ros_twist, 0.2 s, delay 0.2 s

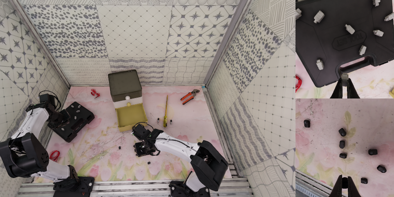R 161 -39 73, 1 29 -96, 32 -91 -27, 11. L 302 419 124, 25 3 -97, 66 -73 15, 9. Camera -91 -79 908, 61 2 -79, 4 -100 1

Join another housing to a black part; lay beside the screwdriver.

right_twist: {linear: {x: 0.134, y: 0.019, z: 0.109}, angular: {x: 0.95, y: -0.51, z: 0.05}}
right_gripper: {position: 0.000}
left_twist: {linear: {x: 0.036, y: -0.197, z: 0.035}, angular: {x: -0.14, y: -0.96, z: -0.79}}
left_gripper: {position: 0.000}
